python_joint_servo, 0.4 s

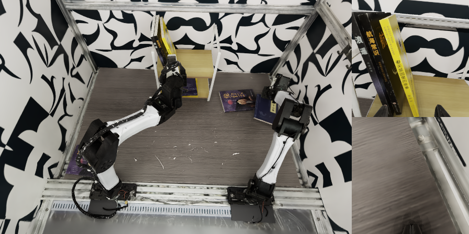R joints -19 139 103 -12 0 0, 579 -511 14, 63 -22 -75, -33 -94 0, 0. L joints -40 100 75 26 -45 -5, 457 56 333, 100 5 0, 5 -99 9, 46. Camera -125 38 904, 50 0 -86, 3 -100 2
right.servo_j([-0.323, 2.428, 1.790, -0.208, -0.008, -0.006])
right.gripper.move(0.000)
left.servo_j([-0.696, 1.738, 1.314, 0.462, -0.783, -0.085])
left.gripper.move(0.046)

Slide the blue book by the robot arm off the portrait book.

right.servo_j([-0.326, 2.267, 1.454, -0.168, -0.008, -0.005])
